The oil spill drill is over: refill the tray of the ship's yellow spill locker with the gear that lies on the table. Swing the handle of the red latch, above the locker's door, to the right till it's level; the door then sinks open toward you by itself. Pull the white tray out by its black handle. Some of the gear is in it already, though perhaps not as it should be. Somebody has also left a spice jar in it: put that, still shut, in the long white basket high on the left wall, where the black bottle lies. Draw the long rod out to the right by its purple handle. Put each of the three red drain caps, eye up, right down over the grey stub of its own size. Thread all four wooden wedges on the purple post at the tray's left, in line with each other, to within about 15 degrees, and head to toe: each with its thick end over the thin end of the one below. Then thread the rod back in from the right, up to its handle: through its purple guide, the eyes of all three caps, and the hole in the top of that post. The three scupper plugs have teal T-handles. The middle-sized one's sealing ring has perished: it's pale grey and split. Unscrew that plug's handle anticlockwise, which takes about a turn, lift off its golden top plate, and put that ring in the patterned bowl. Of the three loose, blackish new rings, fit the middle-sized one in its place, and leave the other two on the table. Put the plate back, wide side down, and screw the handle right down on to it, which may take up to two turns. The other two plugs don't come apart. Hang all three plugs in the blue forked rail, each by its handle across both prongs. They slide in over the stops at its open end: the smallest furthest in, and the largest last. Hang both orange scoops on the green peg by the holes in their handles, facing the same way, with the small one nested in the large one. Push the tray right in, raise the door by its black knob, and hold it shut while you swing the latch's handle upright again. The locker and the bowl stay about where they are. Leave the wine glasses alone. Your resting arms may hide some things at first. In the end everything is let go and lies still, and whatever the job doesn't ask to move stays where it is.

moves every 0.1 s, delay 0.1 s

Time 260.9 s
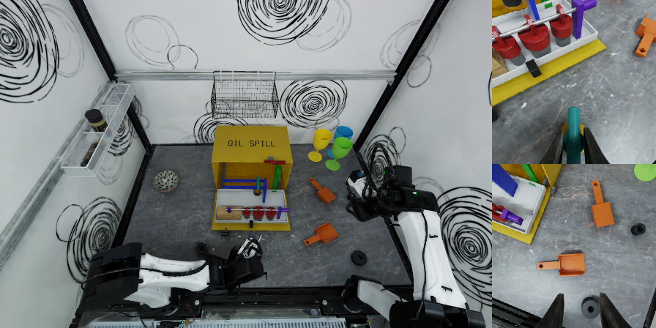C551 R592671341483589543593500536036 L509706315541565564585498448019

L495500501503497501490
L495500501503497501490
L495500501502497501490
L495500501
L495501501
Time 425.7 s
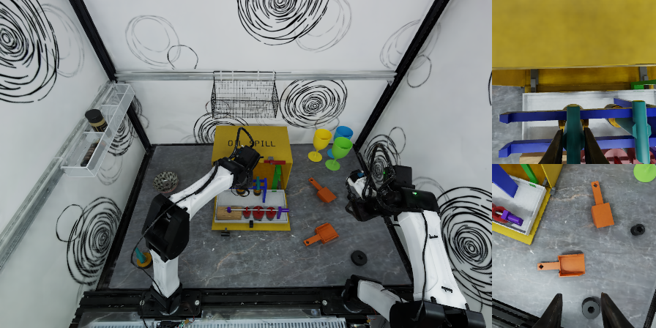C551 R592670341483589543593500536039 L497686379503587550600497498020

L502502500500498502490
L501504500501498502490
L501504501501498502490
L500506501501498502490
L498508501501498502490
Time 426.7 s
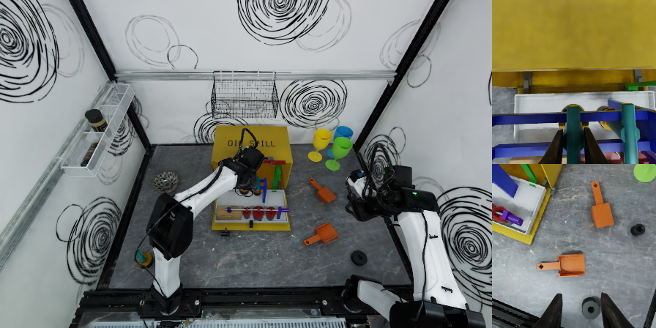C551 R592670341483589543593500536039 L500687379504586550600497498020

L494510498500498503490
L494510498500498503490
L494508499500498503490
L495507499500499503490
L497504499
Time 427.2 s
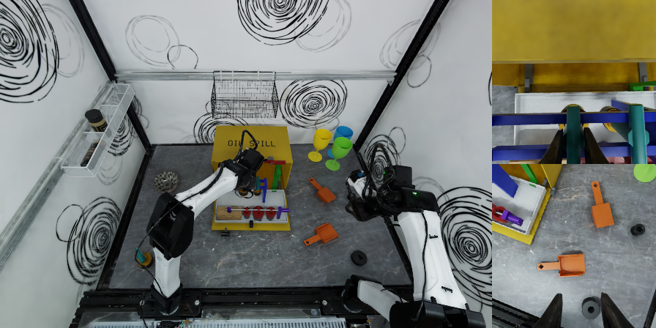C551 R592670341483589543593500536039 L499689379502587550600498499020

L499502499
hold
hold
hold
hold
L499500500500500500524
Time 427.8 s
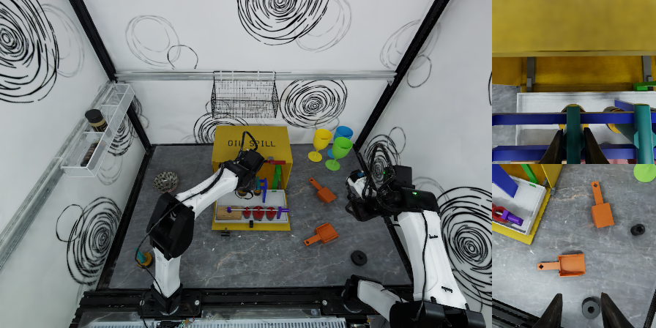C551 R592670341483589543593500536039 L499690379501587550600500499020

L500500500500500500524
L500500500499500500516
L499501498
L499501498
L499501498
L498499495
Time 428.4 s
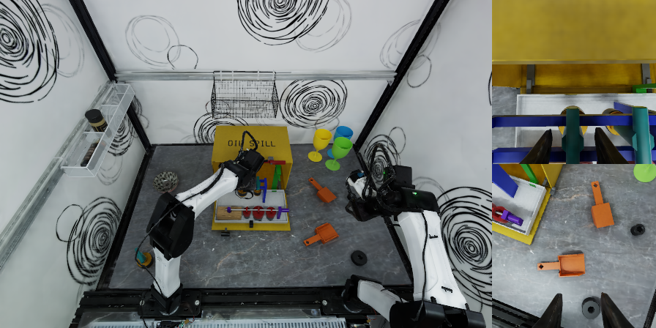C551 R592670341483589543593500536039 L499690379501586551600499500042

L498496493
L498488487497500501500
L497480482497500501500
L489469481
L481461482500500499500
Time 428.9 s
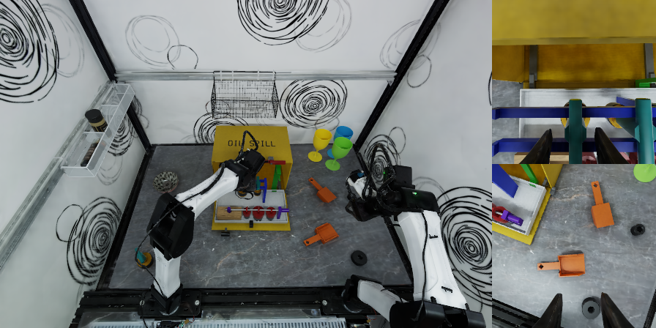C551 R592670341483589543593500536039 L498689377499588548600502500042

L468463486501498498500
L460469492502497497500
L452480495500496498500
L464493494
L468497491497499500500
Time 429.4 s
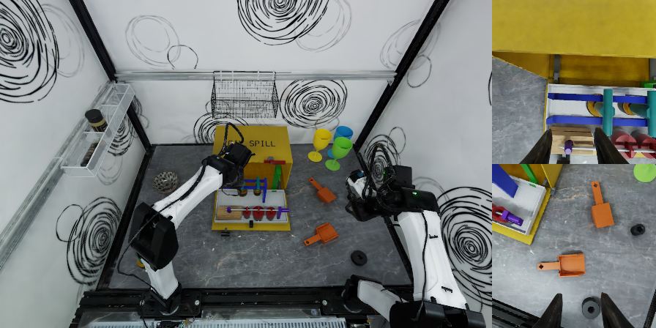C551 R592670341483589543593500536039 L485678375497587550600500506042

L467496489498499499500
L460493486498498499500
L466490490
L468491488500499499500
L467495485499499499500
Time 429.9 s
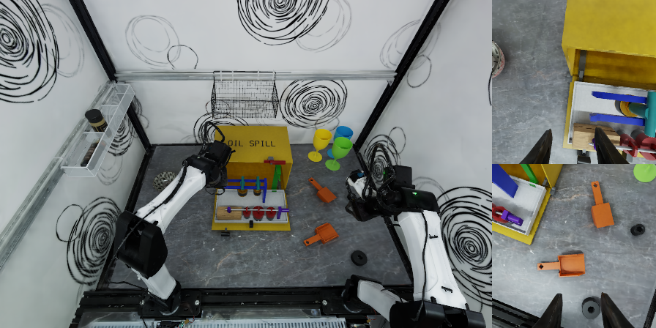C551 R592670341483589543593500536039 L470677373493587548599501512042

L462497482498499499500
L469494487
L471494484500499498500
L471497481499499498500
L465498477499498498500
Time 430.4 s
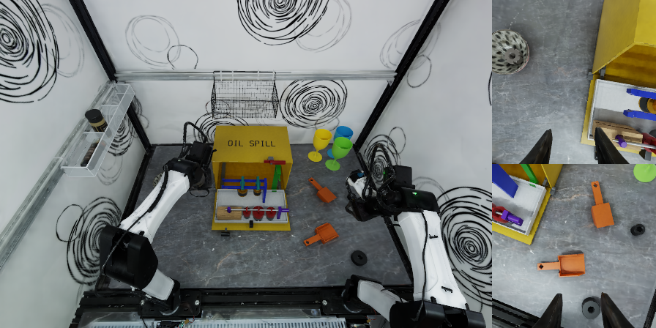C551 R592670341483589543593500536039 L456676368491588547598501518042

L472497483
L474498480500499499500
L474500477499499499500
L469501472499498498500
L475499478
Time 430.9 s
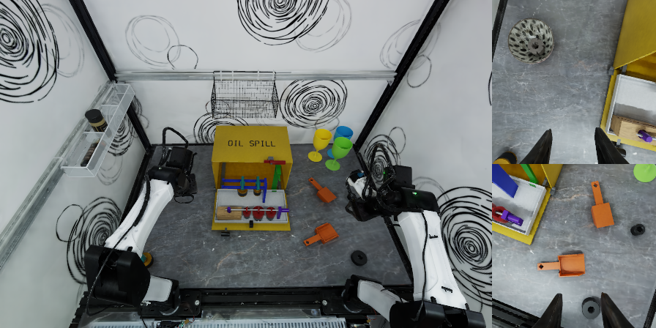C551 R592670341483589543593500536039 L445676362488588545597501523042

L478500476500499498500
L478504473499499499500
L474506468499498499500
L480503475
L483504474500500498500
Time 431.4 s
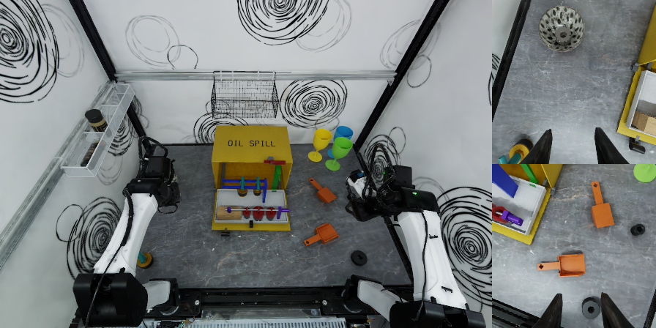C551 R592670341483589543593500536039 L430676352484588544595501533042

L483507471500499498500
L478510464500497498500
L485506473
L489507473501499499500
L489511470500499499500
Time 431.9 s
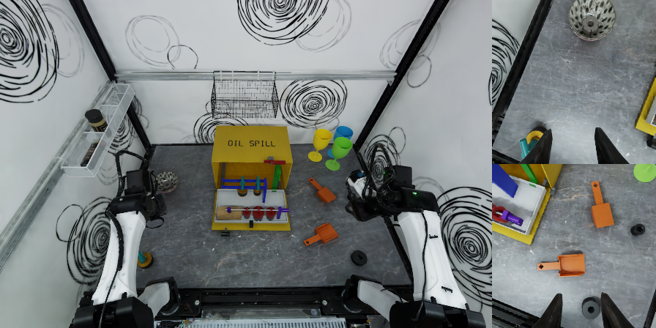C551 R592670341483589543593500536039 L420678341481588543592500540042

L486515463500497498500
L490510472
L494511473501499499500
L495515471501498499500
L495517469501497499500
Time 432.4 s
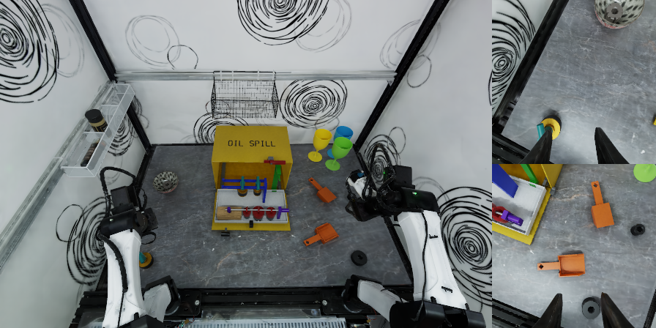C551 R592670341483589543593500536039 L414682329477588541588501547042

L495518467502496499500
L497519470502497499500
L500517477
L503515482502500499500
L504514486502500499500
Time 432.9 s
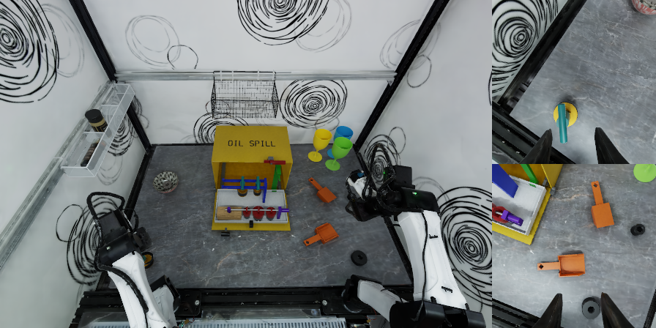C551 R592670341483589543593500536039 L410688315471587540582501557042

L504515486502500499500
L504511492
L504509494502501499500
L505509495
L504509494502501499500
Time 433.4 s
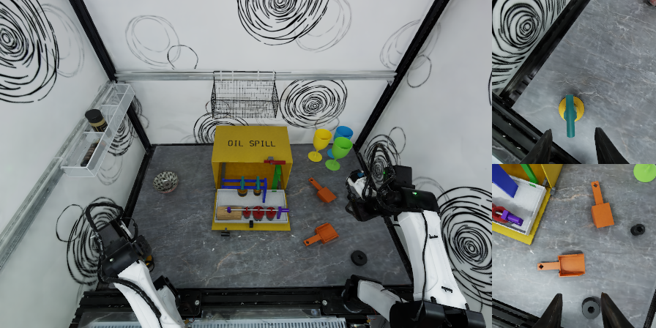C551 R592670341483589543593500536039 L409692310469587539580501561042

L504508495502501499500
L505508496
L505508496502500499500
L504508495
L504507497502500499500
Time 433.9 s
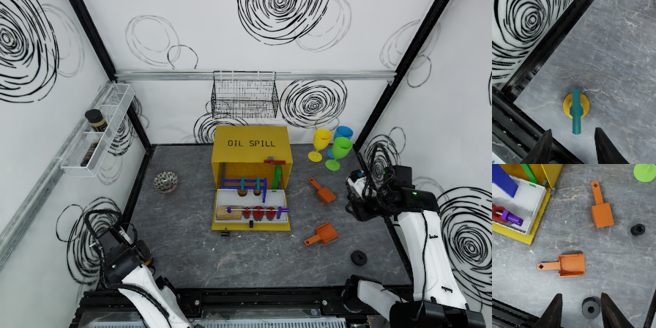C551 R592670341483589543593500536039 L409694307467586538578501563042

L504505499
L505504502502502499500
L505503502502502498500
L504503502501502498500
L504503503501502498500
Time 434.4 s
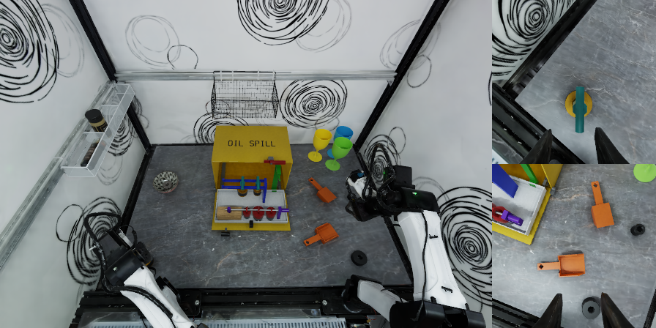C551 R592670341483589543593500536039 L409695306466586538576501565042

L504503503501503499500
L503502502
L502500502
hold
hold
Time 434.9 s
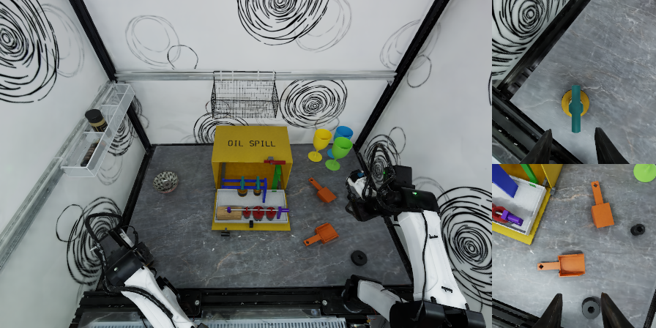C551 R592670341483589543593500536039 L410696306468586539577499563042

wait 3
L497502503501499501500
L494504506
L491510510502498502500
L488512512503497502500
L487512512503497503500
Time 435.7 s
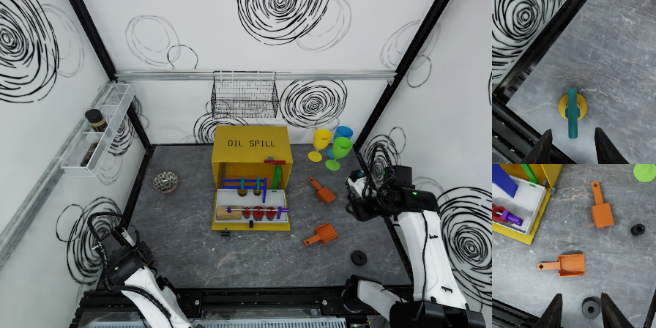C551 R592670341483589543593500536039 L410698308469586541579499561042

L487510510502497502500
L488508508502497502500
L490507506501497502500
L492507505500497502500
L493505504500497502500
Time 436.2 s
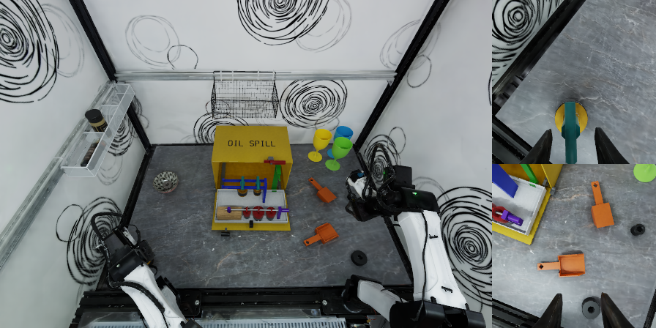C551 R592670341483589543593500536039 L408702311469585542579498561042

L494506501499497500500
L495507498499496499500
L496507497498497499500
L497506498498497500500
L496503498499497500500
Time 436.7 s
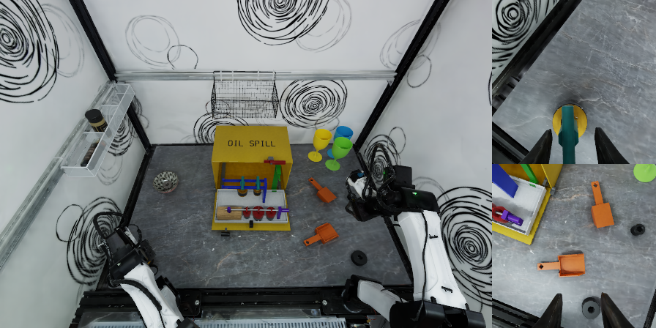C551 R592670341483589543593500536039 L408704312470586542579498561042

L495502498499497500500
L495502498499497500500
L496502499
L496501499
L497500499
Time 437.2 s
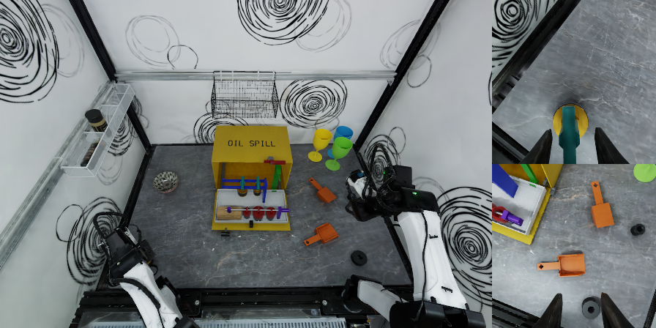C551 R592670341483589543593500536039 L408705312470586541579499561042

L498501499
hold
hold
L500500499500499500467
L500500500500500500467
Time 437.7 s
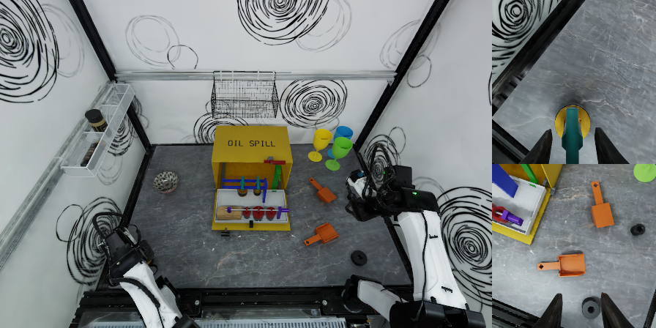C551 R592670341483589543593500536039 L407705312469586540578499563034

L500500500500500500484
L501500500500500500491
L501500500500500500491
L501500500500500500491
hold
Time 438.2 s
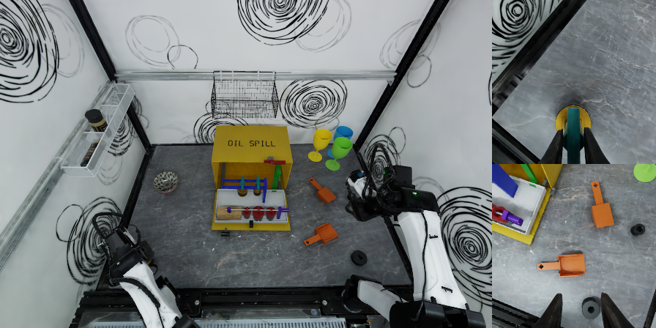C551 R592670341483589543593500536039 L407705312469586540578499563020

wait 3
L501495498
L503490497499501499490
L502474511500503500490
L501459526501506501490
L501455540502509502490
L501460544503508502490
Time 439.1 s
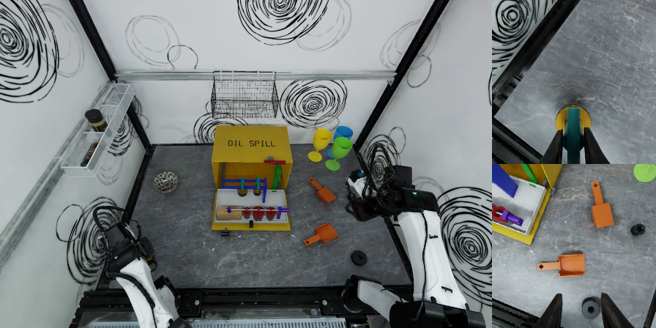C551 R592670341483589543593500536039 L408700315472588539581499559020

L503469542502507501490
L501476531503504501490
L502476533504504502490
L506474537505505502490
L509471545505508502490
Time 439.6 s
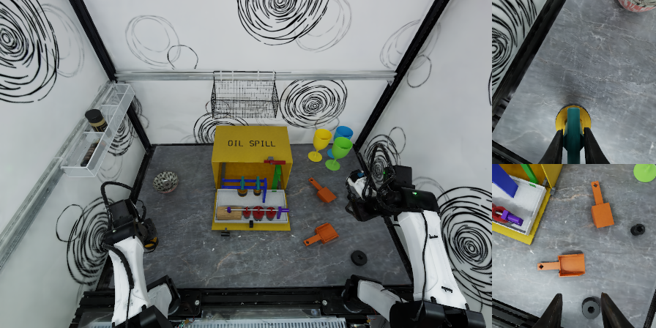C551 R592670341483589543593500536039 L412693328478589540587499549020

L506475537506505502490
L507476536506504502490
L512478538505505502490
L517476545505507502490
L511479536506505502490
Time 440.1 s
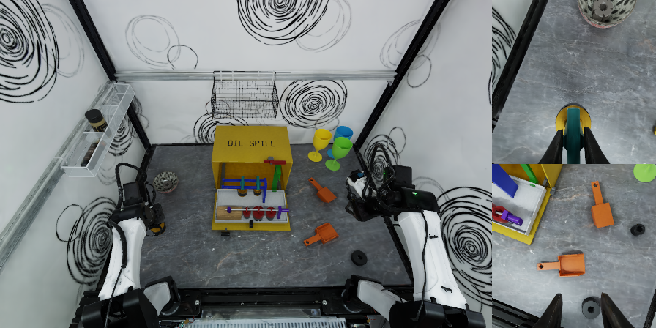C551 R592670341483589543593500536039 L418689341483589542592500539020

L513480535506504502490
L517481536506504501490
L523480542505506501490
L517482534506505501490
L518483533506504501490
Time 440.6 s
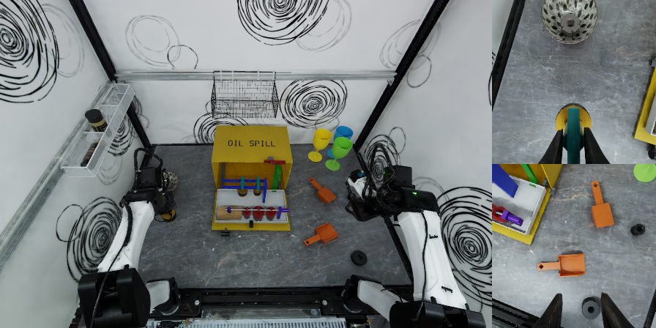C551 R592670341483589543593500536039 L427687352487589543596500530020

L522484533506504501490
L529484539505506501490
L523485532506504500490
L523485530506504500490
L526486530506504500490
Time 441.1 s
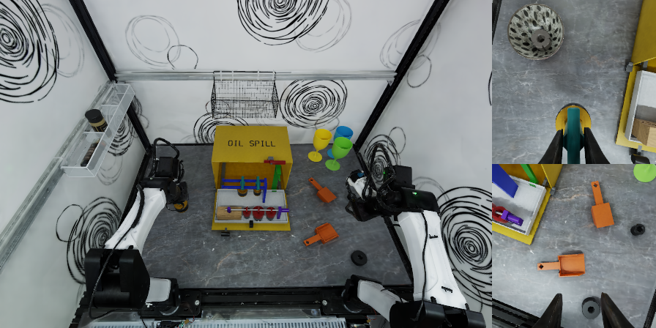C551 R592670341483589543593500536039 L437686361491589545598499521020

L533486534505505501490
L526488528505504500490
L527489526505504500490
L529489525506504500490
L530489526506504500490
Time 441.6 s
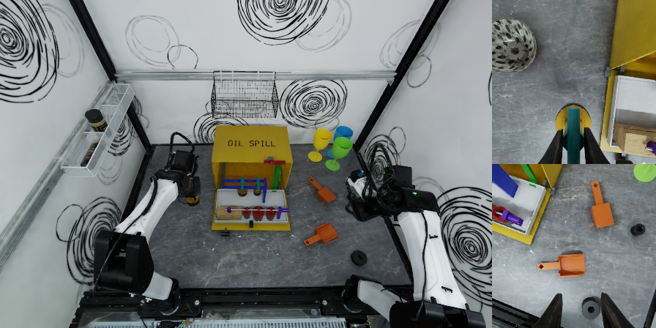C551 R592670341483589543593500536039 L448686368494589546599500513020

L536490526505505499490
L534490525505504499490
L525490522505503500490
L523491518505502500490
L520491517505501500490
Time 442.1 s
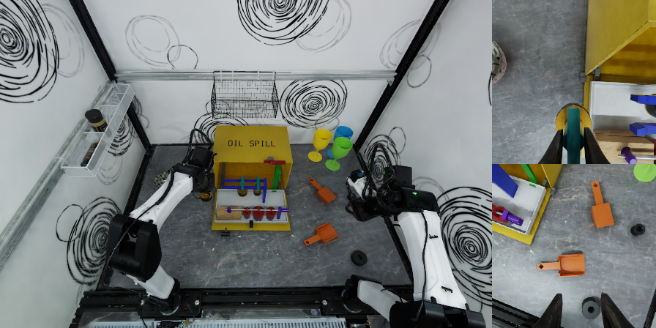C551 R592670341483589543593500536039 L461687374498589546600499505020

L520490517505502500490
L515490516505501499490
L512490515505501499490
L511490515505500499490
L513490515505501499490
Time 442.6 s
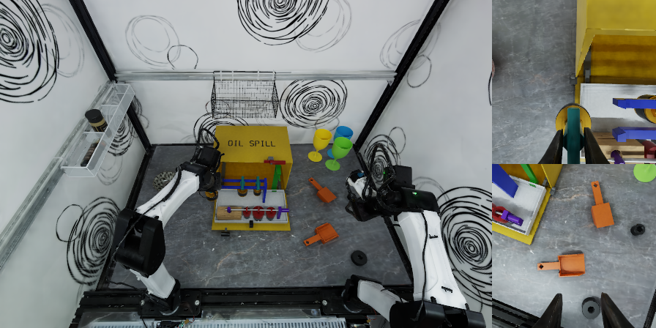C551 R592670341483589543593500536039 L466687375499589546600500503020

L514490514505501499490
L513490514505501500490
L512489514505501500490
L512490514505501500490
L508490513505500499490
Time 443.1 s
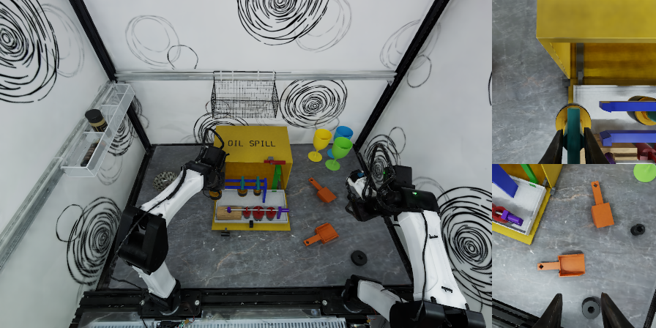C551 R592670341483589543593500536039 L470688376500588547600500500020

L506490512504500499490
L504490512504500499490
L504489512504500499490
L504490511504500499490
L504490511504500499490
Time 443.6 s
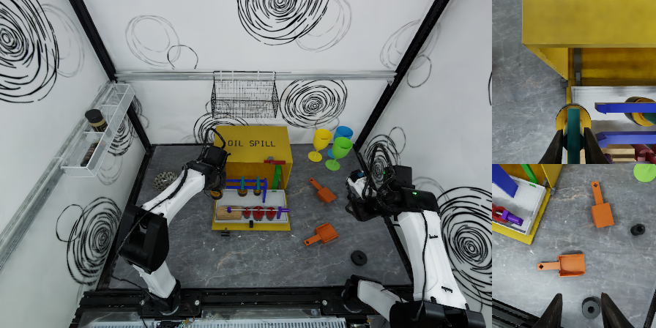C551 R592670341483589543593500536039 L471687377500588547600500500020

L503492509504500500490
L502495506
L501498503
L501499502
hold
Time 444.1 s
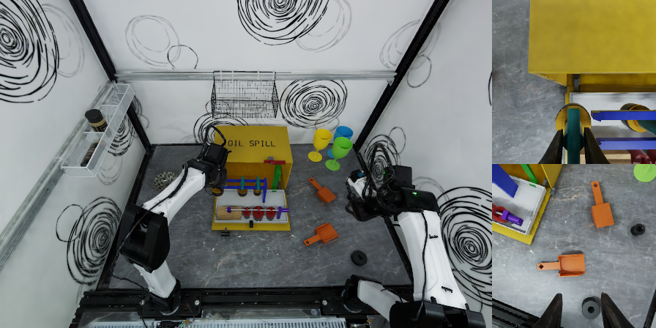C551 R592670341483589543593500536039 L472685379500587550600499500020

hold
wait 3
L501499500
L502498500
L503498500501500499490
L504499499
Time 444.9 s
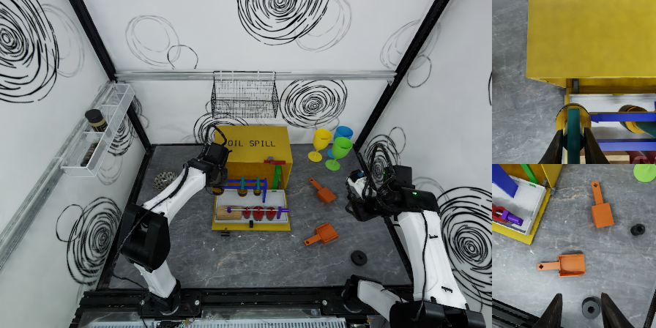C551 R592670341483589543593500536039 L473685380501586551600499500020

L502500498
hold
L501501499
L502501499
L505501499
L507501499
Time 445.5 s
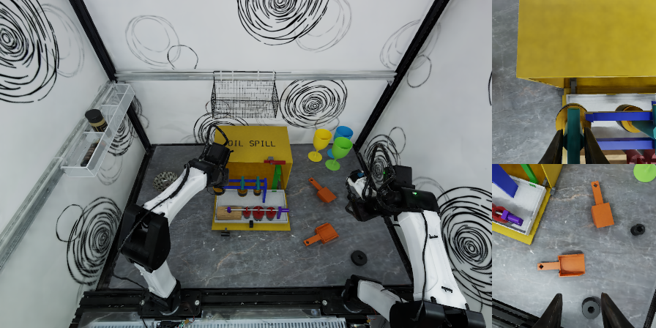C551 R592670341483589543593500536039 L474684380501586551600499499020

L506501499
L506500499
L506500500
L506501500
L506502499
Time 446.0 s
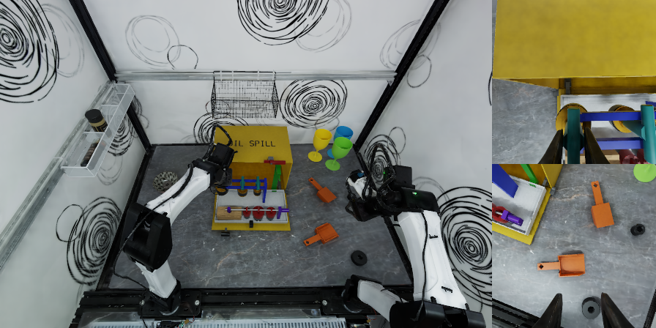C551 R592670341483589543593500536039 L477684380502585552600499499020

L506502498
L507502498
L509501498
L510501498
L507501498
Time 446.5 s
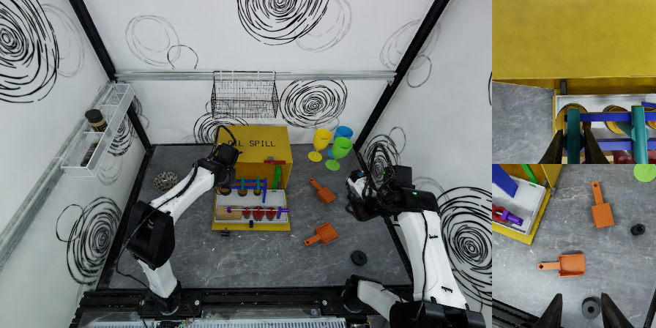C551 R592670341483589543593500536040 L480684380501585552600499499020

L505502499
L505502499
L505502499
L505502499
L505503500
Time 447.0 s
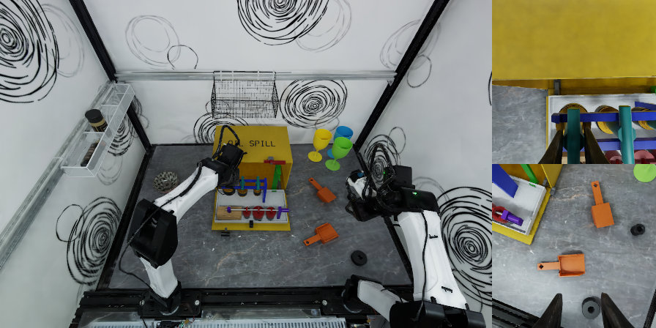C551 R592670341483589543593500536040 L484684380502585552600499498020

L503503500
L501506500
L499507500
L498508500
L498509499
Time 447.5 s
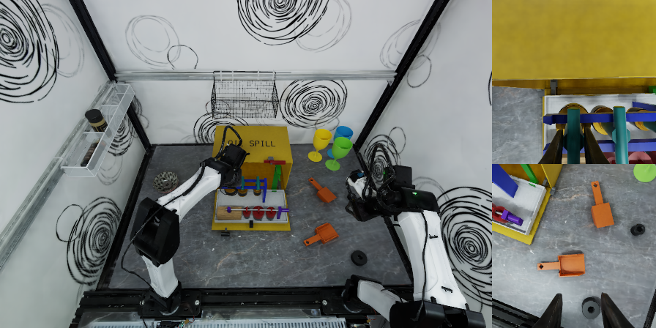C551 R592670341483589543593500536040 L486685380502586551600499499020

L498511499
L497511499
L497511499
L497509499
L497508499
L497508499
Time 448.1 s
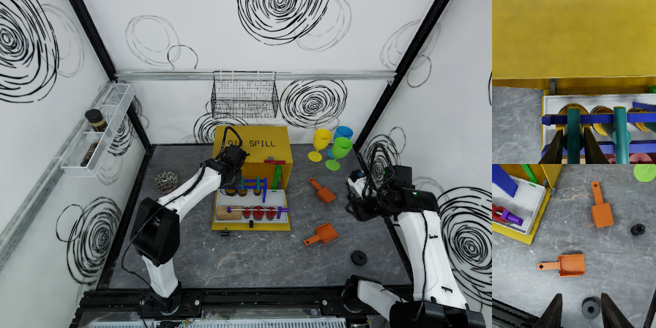C551 R592670341483589543593500536040 L486686380502586552600499499020

L497508499
L497507499
L497505499
L498503499
L498502499
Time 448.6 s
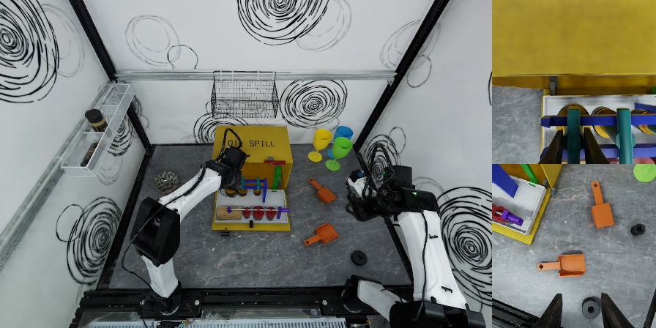C551 R592670341483589543593500536040 L486687380501585552600499499020

L499502498
L499502498
L499501498
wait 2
R500503499499497498500 L500501499499500500524
R499506499499494496500 L500501499499500500524
R497512498497488492500 L499498496499500500517
R495518497496483489500 L499496494
